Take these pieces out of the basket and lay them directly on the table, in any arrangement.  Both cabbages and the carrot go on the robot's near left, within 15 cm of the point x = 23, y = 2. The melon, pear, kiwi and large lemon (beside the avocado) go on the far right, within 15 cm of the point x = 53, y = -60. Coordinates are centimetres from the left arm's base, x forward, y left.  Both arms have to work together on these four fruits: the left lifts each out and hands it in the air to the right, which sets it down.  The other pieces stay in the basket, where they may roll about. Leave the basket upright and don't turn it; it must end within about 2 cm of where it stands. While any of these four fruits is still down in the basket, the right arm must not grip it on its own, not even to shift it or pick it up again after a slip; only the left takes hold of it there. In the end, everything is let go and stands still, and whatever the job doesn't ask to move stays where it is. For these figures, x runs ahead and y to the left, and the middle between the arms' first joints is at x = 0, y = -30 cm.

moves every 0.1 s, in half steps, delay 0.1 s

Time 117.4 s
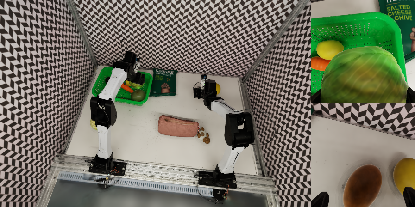C560 R584722410508560580598479506090 L475706411518589541595495470092

L498474442506502499490
L494476420
L498466444508500497490
L498460444510500497490
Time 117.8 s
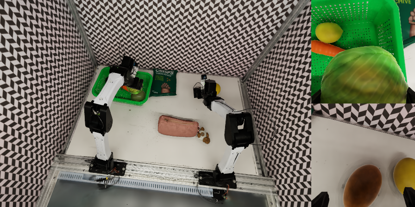C560 R584722410508560580598479506090 L473705400517590539595495470092

L496468438510500497490
L492480418504500500490
L496480438
L496476442
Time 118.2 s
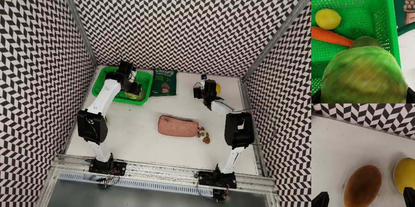C560 R584722410508560580598479506090 L471702390518590540595495470092

L493484432502500500490
L489490413
L491488435
L491492431
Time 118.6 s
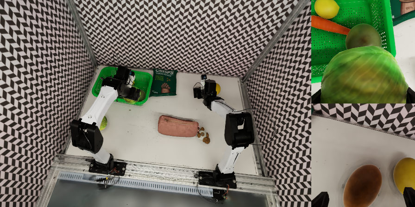C560 R584722410508560580598479506090 L470700380518590540595495470092

L489502427500500502490
L487510409
L491502435
L490514437500500500490
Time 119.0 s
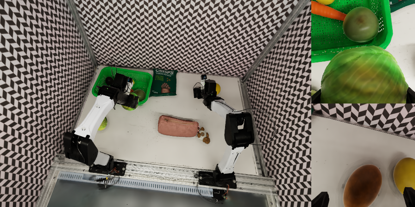C560 R584722410508560580598479506090 L468700368518590540595495469092

L490532437
L488548423496500502490
L495528448
L497532466
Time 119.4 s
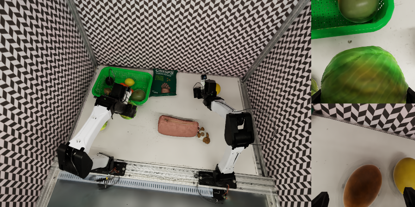C560 R584722410508560580598479506090 L466705356517591537595495469092

L495552470
L494574460
L497550474
L503544492508500497490
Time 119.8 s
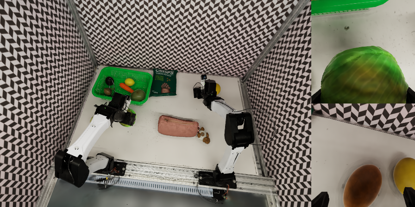C560 R584722410508560580598479506090 L464714349516592535595495470092

L504544504510500497490
L504556500508500497490
L504550500506500497490
L507526505510500497490
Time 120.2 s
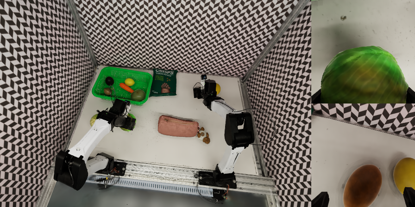C560 R584722410508560580598479506090 L464723347516593534595495470092

L507518509512500497490
L507518509510500497490
L505522506508500499490
L502520504506500499490
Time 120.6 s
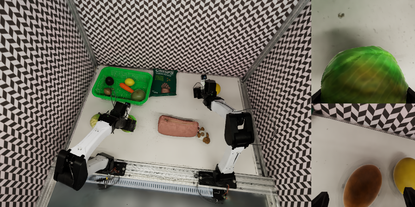C560 R584722410508560580598479506090 L464728347517592536595495470092

L502520504
L502520502
L502522502
L502522500
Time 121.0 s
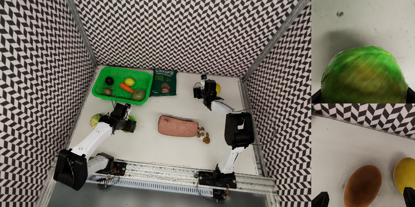C560 R584722410508560580598479506090 L464730347517591537595495470092

L502516502
L502512502
L502508502
L502508500
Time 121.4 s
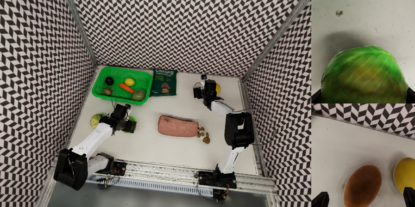C560 R584722410508560580598479506090 L464731347517591538595495470092

L502510498
L502510498
L500508498
hold
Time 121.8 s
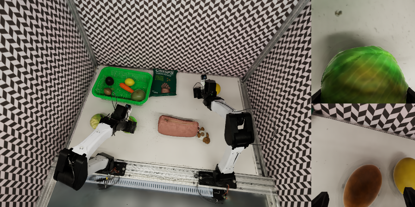C560 R584722410508560580598479506090 L465732347517591538595495470092

hold
hold
hold
hold
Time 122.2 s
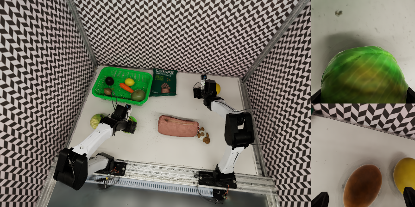C560 R584722410508560580598479506090 L464732347517591539595495470092

L500500498500500500514
hold
hold
hold
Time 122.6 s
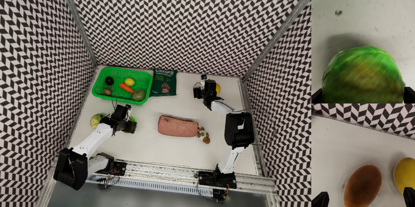C560 R584722410508560580598479506090 L464732347517591539595495470093

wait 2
L500496496
L497492494
L495480490
L492470485
L490442483498502500500
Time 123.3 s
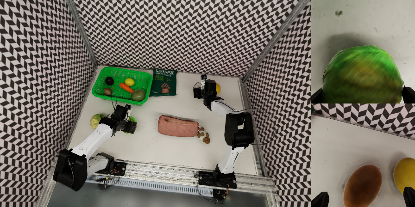C560 R584722410508560580598479506090 L464732347517590539595495470093

L490416485498504498500
L499406528498514496500
L506416564494526497500
L512444579490532497500
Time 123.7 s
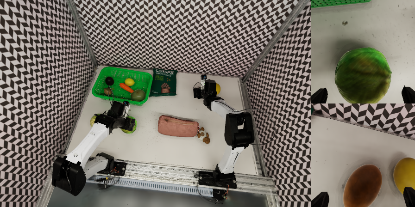C560 R584722410508560580598479506090 L463719349519589541595495469093

L520464576488536497500
L523472566489536495500
L519472546495528494500
L519472552495526492500
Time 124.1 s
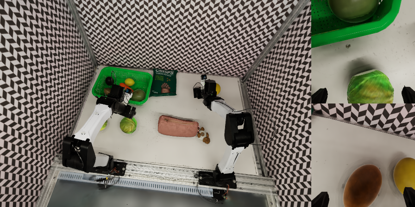C560 R584722410508560580598479506090 L465714363523591534590493458093

L519474554493528493500
L519468574493528493500
L517476555495524492500
L517482551491526493500
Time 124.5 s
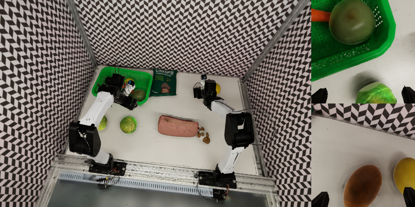C560 R584722410508560580598479506090 L468710375528591530585490449093

L517488553489528493500
L519490572487528493500
L513496551489524493500
L512514539485522493500
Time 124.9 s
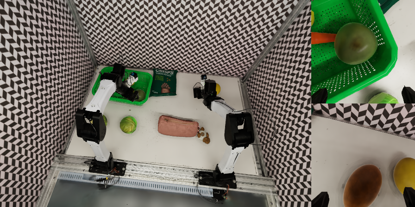C560 R584722410508560580598479506090 L470708387532591525580488441093

L511526531481522494500
L512532539481522494500
L511536533481520496500
L505534512481516496500
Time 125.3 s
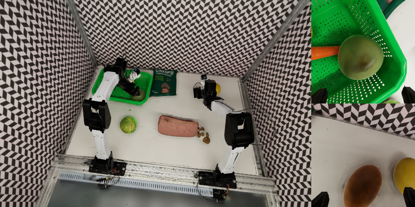C560 R584722410508560580598479506090 L472712396535592517574484435093

L504528500485512495500
L501524494487508495500
L502522496489506495500
L502522500489504495500
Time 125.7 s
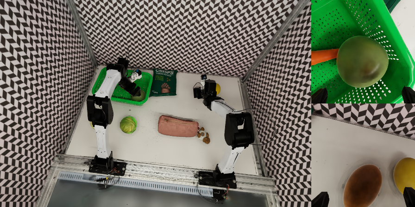C560 R584722410508560580598479506090 L472716397534593511571482432093

L502522500489504495500
L502520502489504495500
L502520500491504495500
L502514500491504493500
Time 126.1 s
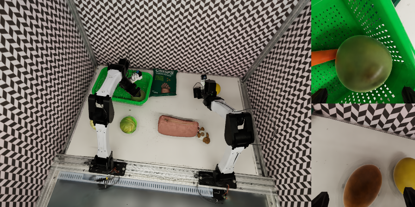C560 R584722410508560580598479506090 L472719398534594508571480433093

L502510498493504493500
L502506498493504495500
L502504498493504495500
L502504498493504495500
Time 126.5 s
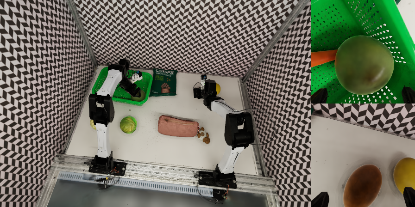C560 R584722410508560580598479506090 L472720398534594508571480432093

L502506496493504495500
L499506494493502495500
L499502494
hold
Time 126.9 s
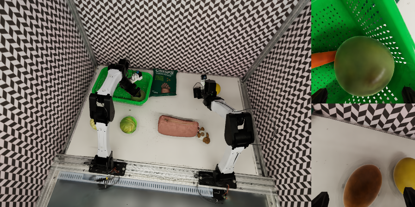C560 R584722410508560580598479506090 L472721398536593506570477432093

hold
hold
hold
hold
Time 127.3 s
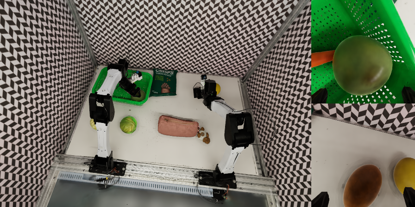C560 R584722410508560580598479506090 L473721398537593505569476432093

L507512505502504498500
L513524509501508494500
L517536508499508494500
L519540508502508496500
L517534506502506496500
L516528502
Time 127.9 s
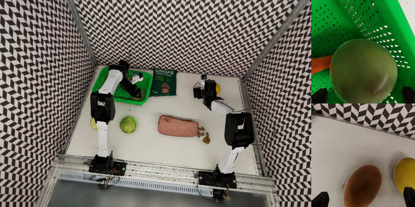C560 R584722410508560580598479506090 L474725399539592503567474430093

L514528501
L516530498
L516530496
L516528496
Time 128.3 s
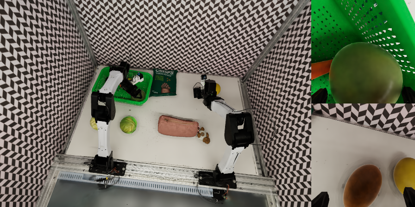C560 R584722410508560580598479506090 L475727399540591503566474429093

L516528496
L514524497
L510520497
L508516495
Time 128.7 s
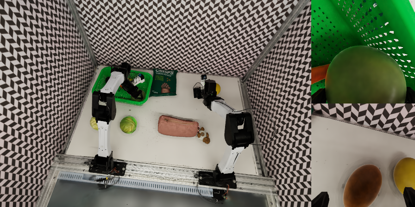C560 R584722410508560580598479506090 L476730400540591504565474429093

L507514493
L505514493
L505514493
L506510495
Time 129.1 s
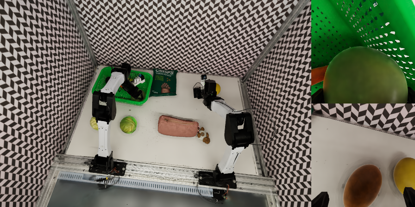C560 R584722410508560580598479506090 L476731399541591503565474428093

L504506498
hold
hold
hold
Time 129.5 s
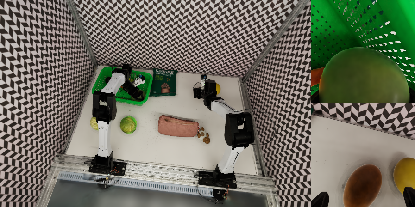C560 R584722410508560580598479506090 L477732399541591503565473429093

hold
hold
L500498500500500502460
L500498500500500502460
L500498500500500502460
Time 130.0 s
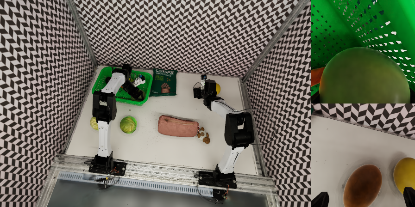C560 R584722410508560580598479506090 L477732399541591503565473429091

L498498500500500502460
L498498500500500502460
hold
hold
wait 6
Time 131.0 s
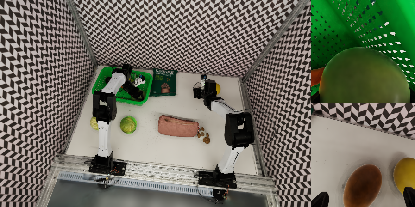C560 R584722410508560580598479506090 L477732399540591503565474429091

hold
hold
hold
hold
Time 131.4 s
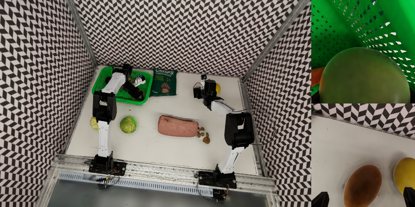C560 R584722410508560580598479506090 L477732399540592503565474429091

hold
R496476498502494504500 L496478504
R489450495505490508500 L493458507
R477424490508482515500 L491424511501498494490
R466394485514478521500 L487406507501496492490
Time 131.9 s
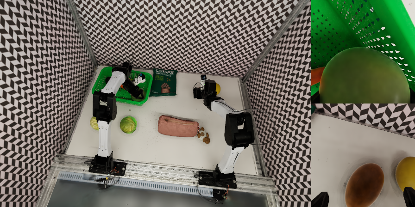C560 R583723409505562579598481509090 L477727401539592504565475428091

R454378482521472528500 L500400498496490478490
R448380479523470532500 L517404486493484467490
R443402473521468534500 L542426474480480458490
R443426470517468534500 L559434470475476452490
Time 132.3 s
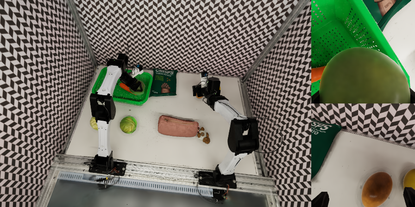C560 R576709407488555582598491520090 L477713403545589509567472432091

R441436470517466534500 L570430475473474450490
R439432472521466534500 L574430477471472451490
R437426470526466536500 L574428479469472453490
R437420470528466535500 L578426478469472453490
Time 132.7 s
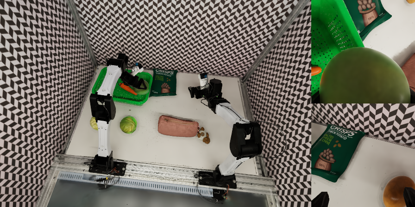C560 R567706402468550581594506534090 L484708401560580504569451448091

R435420470530466537500 L579424482469472453490
R435420470530466537500 L577424484471472453490
R430424467530466535500 L575426483471472453490
R426422463530464535500 L574424481471474453490
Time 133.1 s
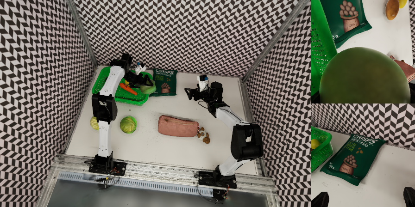C560 R559702398450537578586518547090 L494704399572569501566431469091

R426420461530464537500 L575418485473474452490
R428420461530464537500 L575416487475474452490
R430424461530464537500 L573416487475474452490
R434432464527466533500 L569416489477476452490
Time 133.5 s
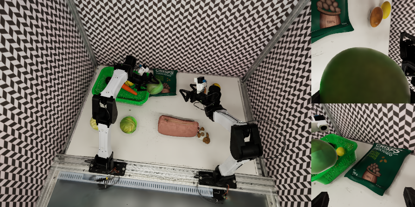C560 R549697393433521571574527561090 L504700396582557501557418493091

R451450473523474526500 L552422497488482461490
R461462476518478522500 L544424500492484465490
R468468477516482519500 L538426498495486466490
R470470479514482517500 L535430492495488468490
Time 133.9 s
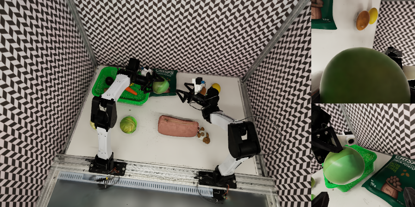C560 R541692390423506564562530572090 L512696395589546505545411511091

R474474480512484515500 L533430491499492472490
R484480485509488511500 L525434493504498478490
R487484487509490509500 L519438492506498479490
R485486487509490509500 L517442490506498479490
